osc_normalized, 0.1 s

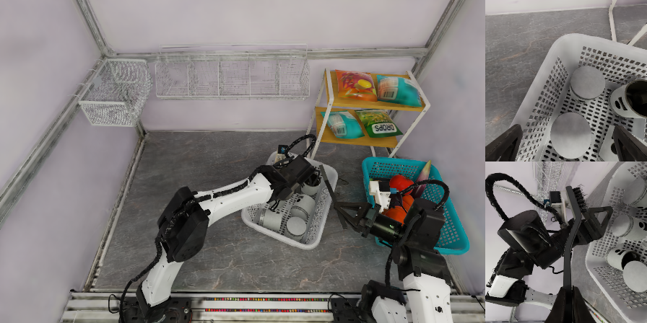R 210 -207 255, 60 79 -15, 13 -28 -95, 8. L 377 -69 153, 71 -6 -70, -9 -100 -1, 89. Camera -120 39 852, 63 2 -78, 1 -100 -2

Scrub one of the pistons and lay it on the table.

[0.002, 0.002, -0.001, -0.001, 0.005, -0.002, 1.00, 0.000, 0.000, 0.000, 0.000, 0.000, 0.000, -0.89]
